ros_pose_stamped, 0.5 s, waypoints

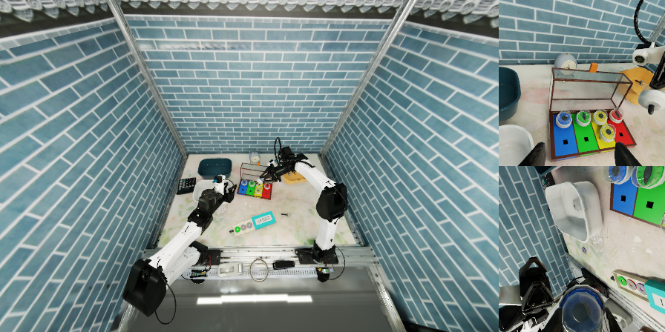R 360 -28 208, -10 83 -54, -19 -55 -81, 30. L 306 151 221, 84 -48 -23, -43 -87 26, 54. Camera -107 61 891, 63 -1 -77, -1 -100 1
right_pose: {position: {x: 0.3602, y: -0.0281, z: 0.2077}, orientation: {x: -0.877, y: 0.062, z: 0.089, w: 0.469}}
right_gripper: {position: 0.0305}
left_pose: {position: {x: 0.3064, y: 0.1510, z: 0.2205}, orientation: {x: 0.778, y: -0.099, z: 0.573, w: 0.238}}
left_gripper: {position: 0.0545}

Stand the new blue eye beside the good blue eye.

right_pose: {position: {x: 0.3743, y: 0.0090, z: 0.1768}, orientation: {x: -0.930, y: -0.046, z: -0.026, w: 0.364}}
right_gripper: {position: 0.0195}
left_pose: {position: {x: 0.3072, y: 0.1627, z: 0.2122}, orientation: {x: 0.790, y: -0.075, z: 0.568, w: 0.217}}
left_gripper: {position: 0.0555}
